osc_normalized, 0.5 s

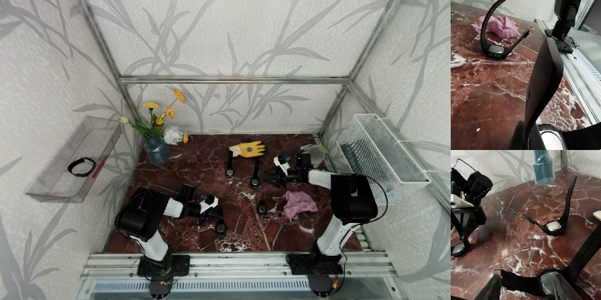R 350 -140 117, 14 96 -24, 95 -20 -25, 49. L 180 84 53, -14 -95 -27, -97 8 25, 3. Camera -121 63 880, 64 -1 -77, -1 -100 0

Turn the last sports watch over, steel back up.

[0.000, 0.000, 0.000, 0.000, 0.000, 0.000, -0.07, 0.004, 0.003, 0.002, 0.002, 0.006, -0.001, -0.07]
